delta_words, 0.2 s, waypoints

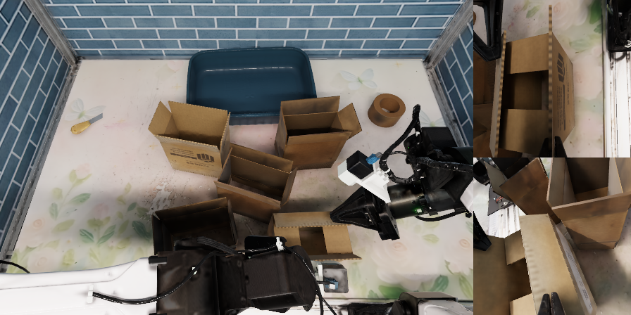R 177 544 172, -83 56 -5, 22 40 89, 0. L 79 543 91, 55 78 31, 3 36 -93, 2. Camera 715, -2 88 48, 100 2 0

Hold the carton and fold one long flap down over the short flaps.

R right 2 down 18 near 4 tipnear 7 ccw 1 tipright 2 L right 0 close 2
